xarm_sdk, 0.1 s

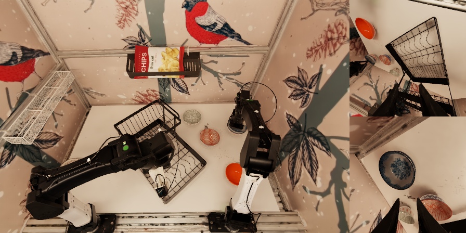R 451 -394 137, 31 -10 -95, -89 32 -32, 33. L 173 -17 261, 32 -28 -91, -16 93 -34, 39. Camera -107 -75 882, 64 1 -77, 0 -100 -2
right.set_servo_cartesian([451.0, -393.9, 136.7, -161.2, 0.7, -109.3])
right.set_gripper_position(305)
left.set_servo_cartesian([172.6, -17.0, 261.4, -159.4, 14.6, -164.7])
left.set_gripper_position(357)

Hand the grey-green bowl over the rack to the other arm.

right.set_servo_cartesian([451.0, -346.9, 156.6, -162.7, 0.4, -103.3])
right.set_gripper_position(354)
left.set_servo_cartesian([172.6, -17.1, 261.5, -159.4, 14.6, -164.7])
left.set_gripper_position(362)
